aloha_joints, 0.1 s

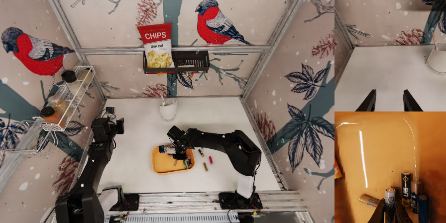R joints 51 111 71 -40 -10 -40, 228 12 28, -2 26 -96, 100 1 -2, 13. L joints 9 63 37 3 12 4, 366 323 213, 92 -6 -39, -6 -100 1, 37. Camera -109 55 858, 63 0 -77, -1 -100 -1
[0.153, 1.096, 0.641, 0.056, 0.204, 0.061, 0.43, 0.883, 1.930, 1.247, -0.698, -0.175, -0.700, 0.15]

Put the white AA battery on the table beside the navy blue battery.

[0.153, 1.096, 0.641, 0.056, 0.204, 0.061, 0.43, 0.883, 1.838, 1.426, -0.919, -0.203, -0.713, 0.08]
